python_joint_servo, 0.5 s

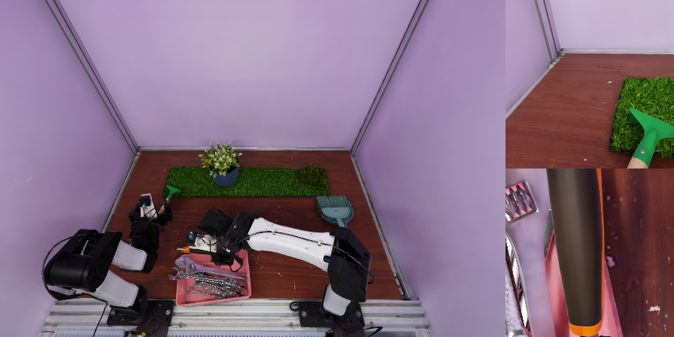R joints 66 96 77 -49 -3 -18, 150 54 135, 11 34 -93, 99 -11 7, 10. L joints -6 90 8 74 -22 4, 344 335 115, 95 28 -14, 27 -96 -12, 93. Camera -132 -65 886, 65 1 -76, 1 -100 -1
right.servo_j([1.146, 1.683, 1.352, -0.860, -0.050, -0.311])
right.gripper.move(0.010)
left.servo_j([-0.097, 1.569, 0.137, 1.290, -0.377, 0.075])
left.gripper.move(0.093)

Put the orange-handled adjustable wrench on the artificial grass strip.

right.servo_j([1.030, 1.723, 1.529, -1.142, 0.127, -0.490])
right.gripper.move(0.000)
